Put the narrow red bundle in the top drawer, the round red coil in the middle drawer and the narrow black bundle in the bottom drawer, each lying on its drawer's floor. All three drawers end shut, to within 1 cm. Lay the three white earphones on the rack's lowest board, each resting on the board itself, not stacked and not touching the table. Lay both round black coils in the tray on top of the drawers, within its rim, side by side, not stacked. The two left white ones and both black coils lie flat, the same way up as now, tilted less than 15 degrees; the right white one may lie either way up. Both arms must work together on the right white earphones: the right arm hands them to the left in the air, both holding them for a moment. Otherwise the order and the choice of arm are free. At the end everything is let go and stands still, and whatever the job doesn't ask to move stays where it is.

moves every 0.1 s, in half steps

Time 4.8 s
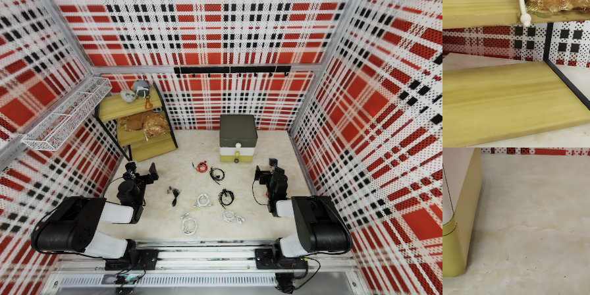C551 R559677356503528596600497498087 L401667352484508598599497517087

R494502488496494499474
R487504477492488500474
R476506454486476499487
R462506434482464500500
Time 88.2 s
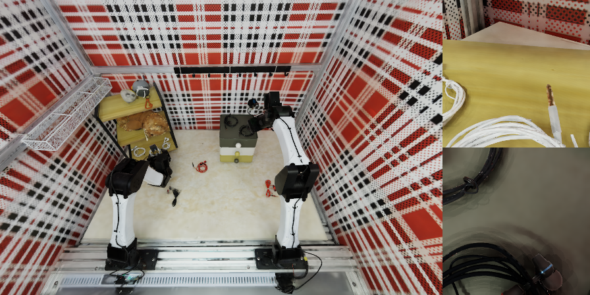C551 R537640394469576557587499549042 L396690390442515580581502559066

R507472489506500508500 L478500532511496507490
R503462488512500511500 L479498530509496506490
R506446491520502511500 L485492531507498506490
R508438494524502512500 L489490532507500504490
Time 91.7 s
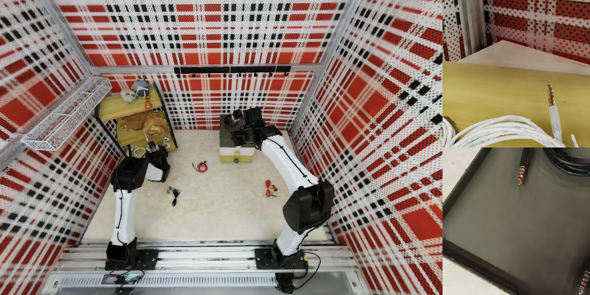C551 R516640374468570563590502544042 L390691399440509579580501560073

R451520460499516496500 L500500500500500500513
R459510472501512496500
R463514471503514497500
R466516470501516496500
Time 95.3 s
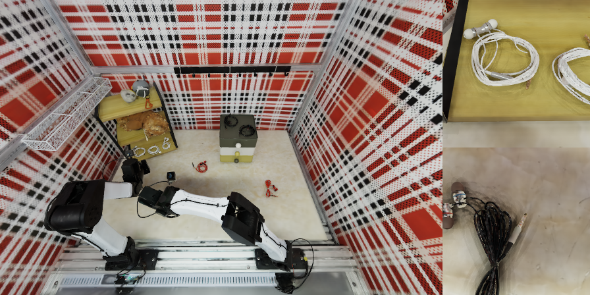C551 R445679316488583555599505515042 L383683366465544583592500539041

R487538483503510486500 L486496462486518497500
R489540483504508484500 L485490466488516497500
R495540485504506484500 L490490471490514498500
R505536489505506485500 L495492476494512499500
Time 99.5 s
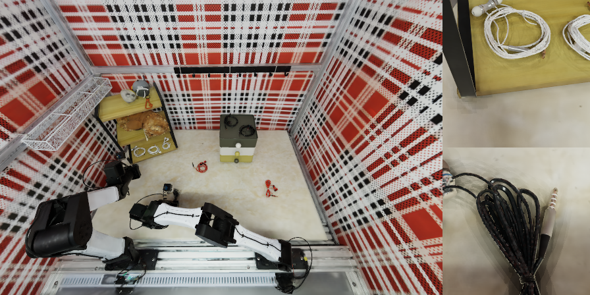C551 R437699316505577564600499494042 L378681358476553581596500528041

R513514507
R511512507
R507508504
R504506499
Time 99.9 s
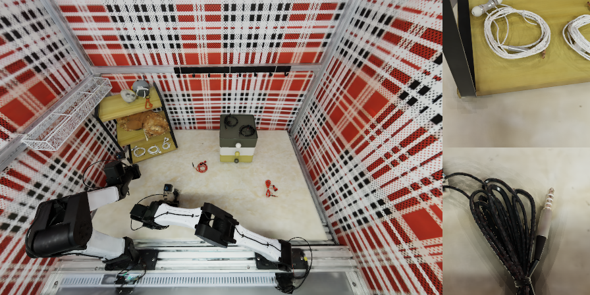C551 R438699316505576565600499493042 L378681358476553581596500528041

R504504499
R504506499
R505506497
R505506497
R503506497
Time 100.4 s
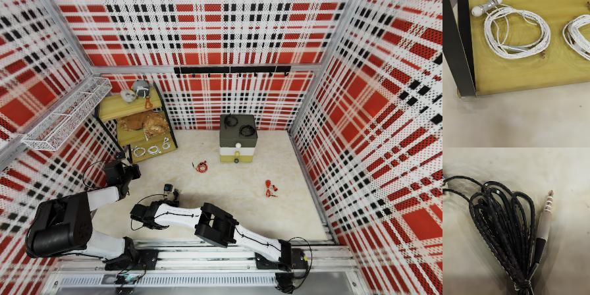C551 R438699317505575566600499493042 L378681358476553581596500528041

R503504497
R503504497
R501504496
R501504496
R501504496496498499460
R501504496496498499460
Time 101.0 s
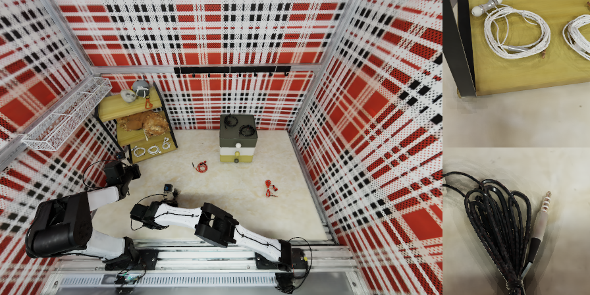C551 R438700317505575565600500493018 L378681358476553581596500528041

R505504497496498499480
R505504497497498497484
R505504497497498497484
R506502499497498495484
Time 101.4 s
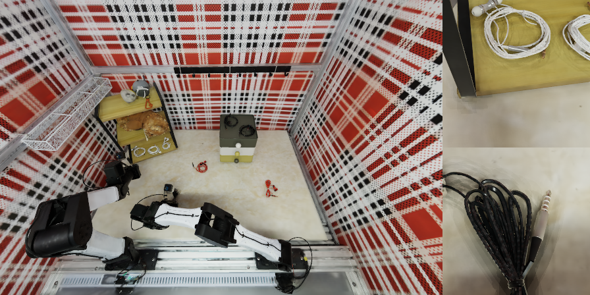C551 R438700317504575566600501493016 L378681358476553581596500528041

R506490499
R504478499
R504478499
R504480499
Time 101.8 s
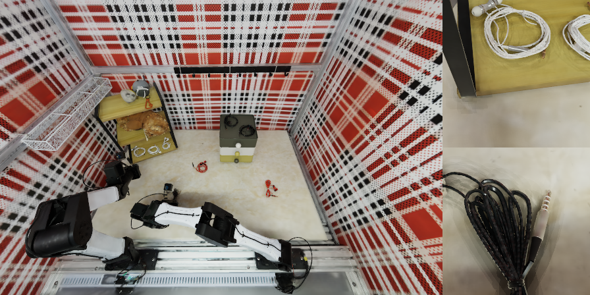C551 R438699316505577564600499494016 L378681358476553581596500528041

R502484498
R500484498
R500484498
R500484500
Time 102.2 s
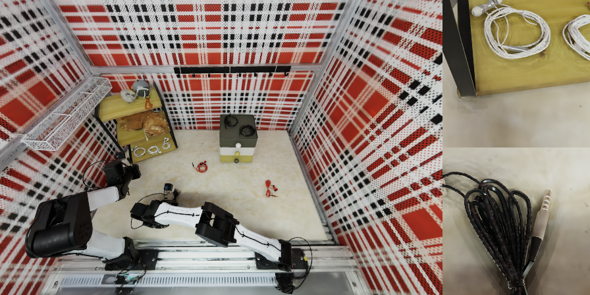C551 R438699316505577563600498494016 L378681358476553581596500528041

R498484500
R498486502
R496488501
R491488502505502505490
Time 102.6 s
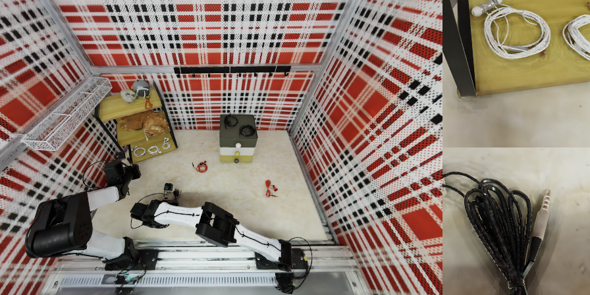C551 R439699316507578563600496494016 L378681358476553581596500528041

R491488502505502505490
R491490504505502507490
R490490506505502507490
R488492506505502507490
R490492506505502507490
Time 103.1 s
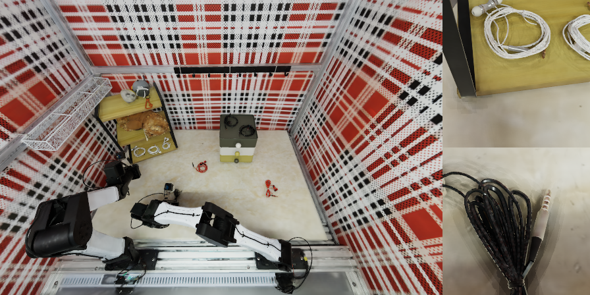C551 R440698316508578563600495494016 L378681358476553581596500528041

R490492506505502507490
R492492506505500505490
R493492505
R497494503
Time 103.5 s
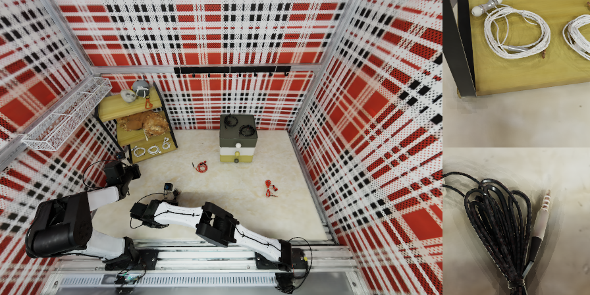C551 R439698316506577563600498493016 L378681358476553581596500528041

R501494504
R503494505
R503494503
R502492500
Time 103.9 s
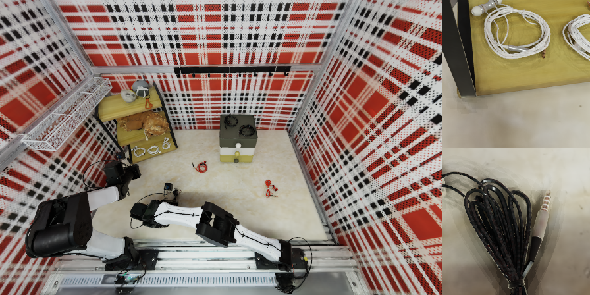C551 R439698317506577564600498493016 L378681358476553581596500528041

R502494500
R500494500
R500492500
R498490500
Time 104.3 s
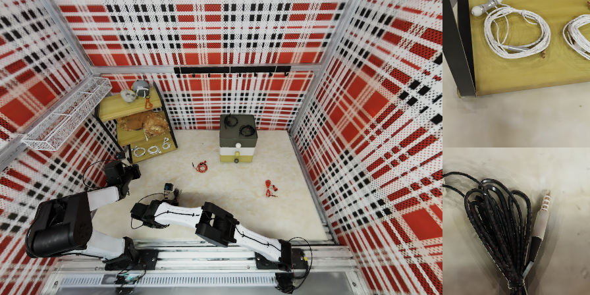C551 R439699317506576564600498493016 L378681358476553581596500528041

R498492500
R498494500
hold
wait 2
R502478500
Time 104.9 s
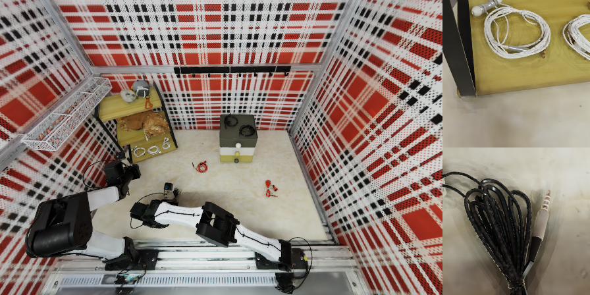C551 R439698317506576564600498493016 L378681358476553581596500528041

R504458501
R528444504496492501490
R552436507495486503490
R564444508493482503490
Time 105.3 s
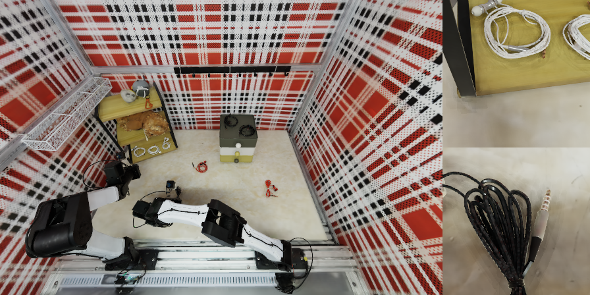C551 R446690316506577564600495497016 L378681358476553581596500528041

R560462516490480506490 L513502499502502500516
R554488514488476508490 L525502499502502500516
R561508510487472503490 L533504499502502500509
R536510504488476506490 L527502498
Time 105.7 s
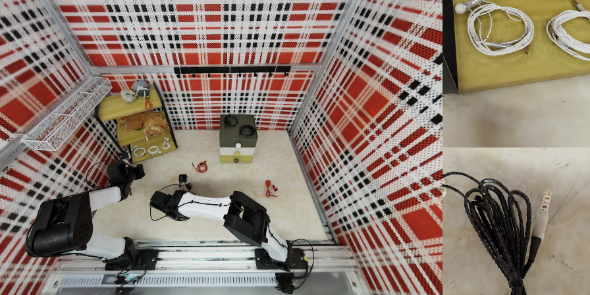C551 R461684319501579561600494505016 L382681358479553582597500525056

R529502507488476508490 L536502496504500501500
R533498507488474510490 L550500497504500501500
R556500504487472505490 L566502496506502501500
R540498505488476506490 L549496499506500499500
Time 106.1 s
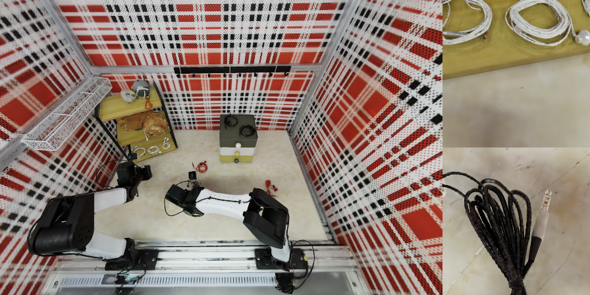C551 R472683321496582558599495514016 L393683358483554583598501520056

R534496505490474506490 L544494497508496500500
R536500504488472506490 L548492498508496500500
R557504501487468503490 L564496498508498502500
R540502503489474504490 L550498497508498502500
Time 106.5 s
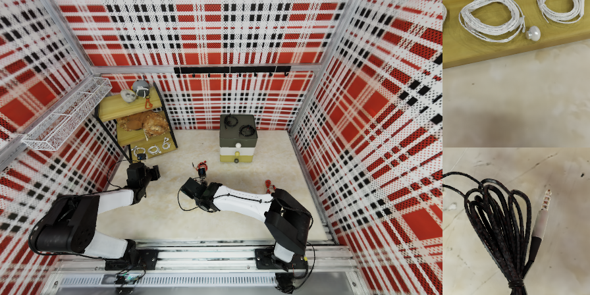C551 R483680323491584554597495524016 L404683359486552585599500516056

R538498504490474506490 L544500497508496502500
R538500504488470506490 L546506496506494501500
R555504500487466503490 L560506497506496501500
R538502502489472504490 L548504498504496499500
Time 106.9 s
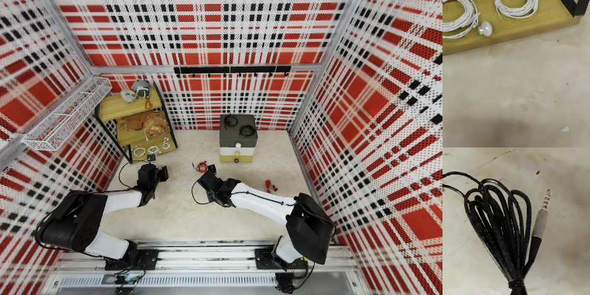C551 R495678325487586550595496532016 L415685358489550586599501513056

R535500500489470504490 L543500499506494499500
R541502499487468501490 L546496504508494500500
R558504497485466501490 L562496506508498500500
R546504498487472501490 L549490509508498500500
